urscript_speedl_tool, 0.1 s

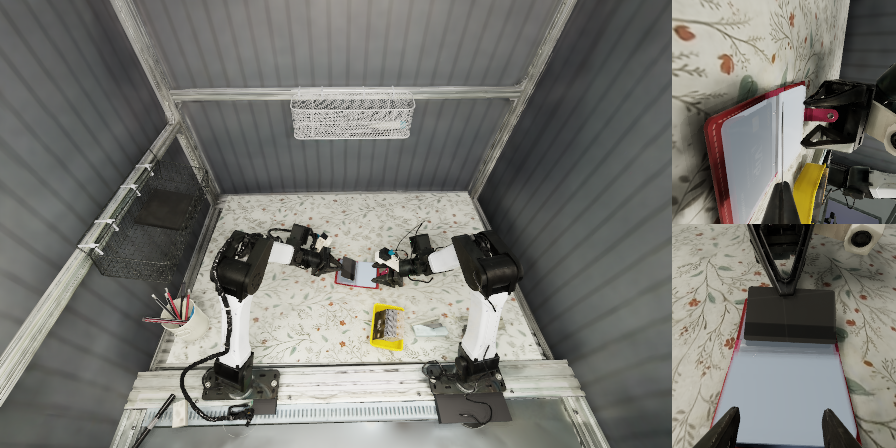R 130 852 484, -88 47 10, 12 0 99, 52. L 6 834 499, 90 44 -1, 44 -90 -3, 0. Camera 876, -1 77 64, 100 1 0

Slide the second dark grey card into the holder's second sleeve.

speedl(in_tool([0.000, 0.005, 0.001, -0.02, 0.01, -0.04]), a=5) # right
rq_move(116) # right
speedl(in_tool([0.004, 0.004, 0.001, 0.00, 0.02, 0.01]), a=5) # left
rq_move(255) # left
